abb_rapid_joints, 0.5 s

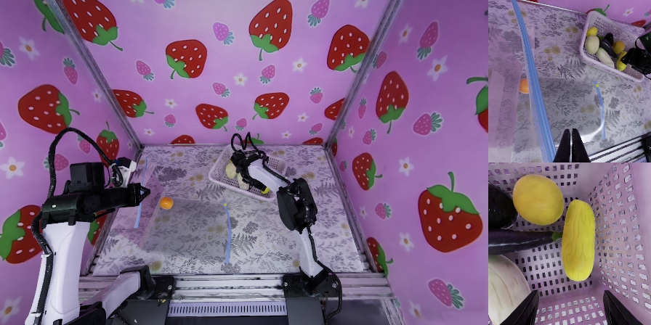R joints 32 123 102 -63 26 61, 413 -138 99, 32 -33 -89, -54 -84 11, 65. L joints 7 59 79 -73 25 0, 239 265 318, 59 -36 -72, -14 -93 34, 3. Camera -110 -59 900, 63 -1 -78, -1 -100 0
T_ROB_R: MoveAbsJ [32.1,122.9,101.9,-62.7,25.9,61.4], vmax, fine, tool0;
T_ROB_R: g_MoveTo 65.0;
T_ROB_L: MoveAbsJ [6.8,58.9,79.1,-72.6,25.0,-0.3], vmax, fine, tool0;
T_ROB_L: g_MoveTo 3.0;

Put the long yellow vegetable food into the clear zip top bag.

T_ROB_R: MoveAbsJ [32.4,123.8,102.7,-64.8,28.7,62.9], vmax, fine, tool0;
T_ROB_R: g_MoveTo 65.9;
T_ROB_L: g_MoveTo 0.0;
